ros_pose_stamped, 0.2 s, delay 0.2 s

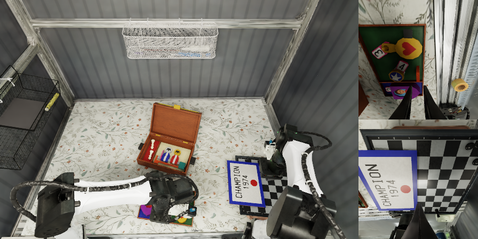R 204 -390 128, -1 0 -100, -12 -99 0, 0. L 98 7 71, 0 -1 -100, -99 17 0, 24. Camera -122 -49 882, 63 -1 -77, -2 -100 0
right_pose: {position: {x: 0.2039, y: -0.3896, z: 0.1276}, orientation: {x: -0.998, y: 0.059, z: 0.007, w: 0.002}}
right_gripper: {position: 0.0000}
left_pose: {position: {x: 0.0977, y: 0.0066, z: 0.0710}, orientation: {x: 0.646, y: -0.763, z: 0.004, w: 0.004}}
left_gripper: {position: 0.0238}

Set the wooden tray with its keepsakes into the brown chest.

right_pose: {position: {x: 0.2041, y: -0.3897, z: 0.1274}, orientation: {x: -0.998, y: 0.058, z: 0.007, w: 0.002}}
left_pose: {position: {x: 0.0971, y: 0.0062, z: 0.0394}, orientation: {x: 0.651, y: -0.759, z: -0.007, w: -0.004}}
left_gripper: {position: 0.0235}
